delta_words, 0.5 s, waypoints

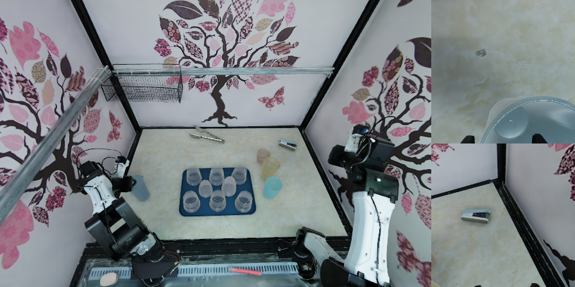R 468 517 403, 28 51 81, 94 1 -33, 30. L -393 743 388, 13 83 54, 99 -11 -8, 39. Camera 878, 1 76 65, 100 -1 0

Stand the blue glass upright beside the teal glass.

R up 1 tipaway 0 close 1 L left 9 down 8 away 6 tipaway 1 ccw 1 tipleft 3 open 1
